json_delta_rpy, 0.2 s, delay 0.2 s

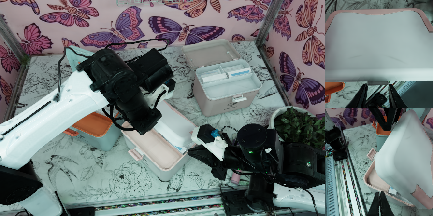R 99 -100 212, 38 79 -48, 90 -44 -1, 0. L 180 18 252, 14 -17 -98, -78 -62 0, 31. Camera -128 5 782, 55 -6 -83, -10 -99 0

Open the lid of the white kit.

{"right": {"position": {"x": 3.6, "y": 9.9, "z": -17.8}, "rotation": {"roll": -1.9, "pitch": 0.7, "yaw": 0.5}}, "left": {"position": {"x": -2.9, "y": 2.2, "z": -0.6}, "rotation": {"roll": -5.6, "pitch": -4.3, "yaw": 1.3}, "grip": 0.84}}
